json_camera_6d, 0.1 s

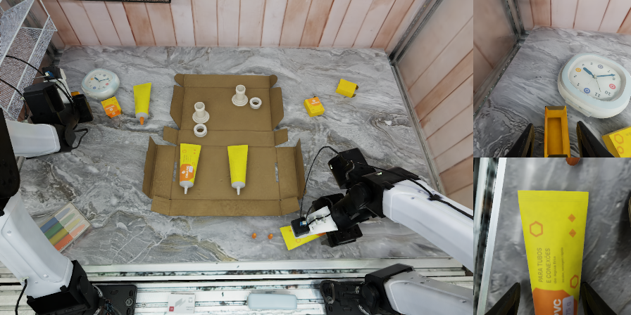R 201 172 687, -27 52 81, -27 -85 45, 62. L -450 -158 802, -24 -52 82, 97 -21 15, 44. Camera 702, 3 -45 -89
{"right": {"position": [0.201, 0.172, 0.687], "rotation": [-0.924, 0.104, -0.368, -0.275, -0.850, 0.450], "gripper": 0.062}, "left": {"position": [-0.450, -0.158, 0.802], "rotation": [-0.100, -0.829, -0.550, 0.966, -0.213, 0.146], "gripper": 0.044}}

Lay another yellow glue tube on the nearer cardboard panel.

{"right": {"position": [0.199, 0.168, 0.688], "rotation": [-0.920, 0.118, -0.375, -0.284, -0.860, 0.425], "gripper": 0.062}, "left": {"position": [-0.450, -0.158, 0.802], "rotation": [-0.100, -0.830, -0.549, 0.966, -0.213, 0.146], "gripper": 0.044}}
